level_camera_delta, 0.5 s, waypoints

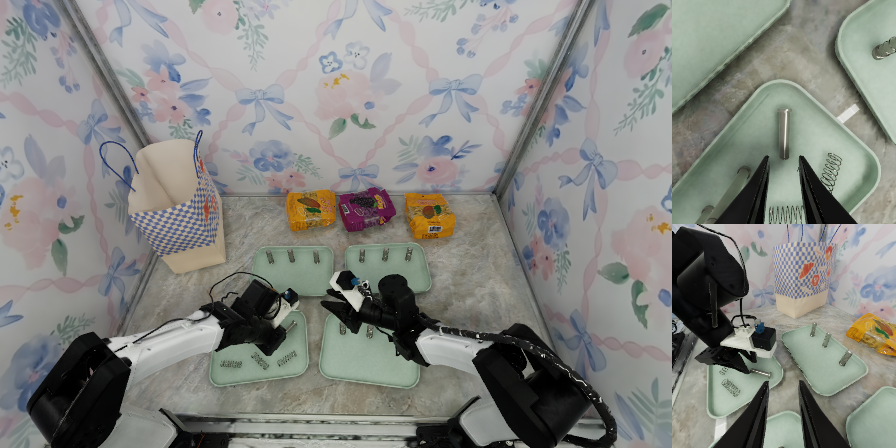R -41 727 383, -88 25 41, 42 1 91, 31. L -176 841 345, 26 92 28, 75 -1 -66, 30. Camera 878, -3 76 64, 100 3 0

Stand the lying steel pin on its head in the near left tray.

R500500500500500500499 L504518504503501498501
